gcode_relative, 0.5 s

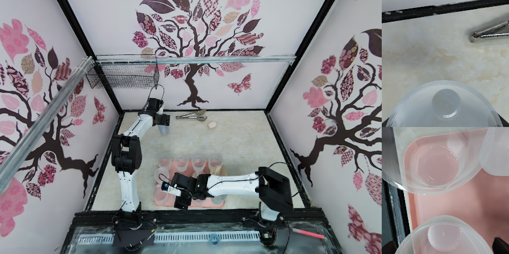R 102 102 70, 8 47 -88, 99 -17 1, 89. L 551 222 126, 58 -10 -81, -17 -99 0, 82. Camera -115 40 887, 62 -1 -78, -2 -100 -1

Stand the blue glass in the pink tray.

T1 G91 G1 X8.1 Y-28.1 Z84.7 A0.4 B-0.2 C-4.7 S90.0
T2 G91 G1 X-90.7 Y-31.3 Z81.3 A0.4 B0.1 C-9.8 S78.0
